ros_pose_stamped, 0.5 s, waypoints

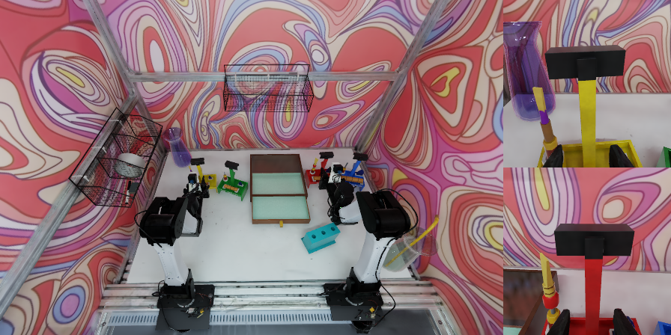R 483 -288 136, 100 5 0, 5 -100 0, 34. L 448 303 126, 100 6 -1, 6 -100 -2, 33. Camera -122 58 885, 64 0 -77, -1 -100 -1
right_pose: {position: {x: 0.4826, y: -0.2876, z: 0.1355}, orientation: {x: -0.706, y: -0.019, z: -0.708, w: 0.018}}
right_gripper: {position: 0.0337}
left_pose: {position: {x: 0.4475, y: 0.3031, z: 0.1264}, orientation: {x: -0.711, y: -0.014, z: -0.703, w: 0.026}}
left_gripper: {position: 0.0332}

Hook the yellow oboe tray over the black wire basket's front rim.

right_pose: {position: {x: 0.4825, y: -0.2874, z: 0.1355}, orientation: {x: -0.706, y: -0.018, z: -0.707, w: 0.017}}
right_gripper: {position: 0.0339}
left_pose: {position: {x: 0.4537, y: 0.3015, z: 0.1229}, orientation: {x: -0.706, y: -0.038, z: -0.706, w: 0.037}}
left_gripper: {position: 0.0334}
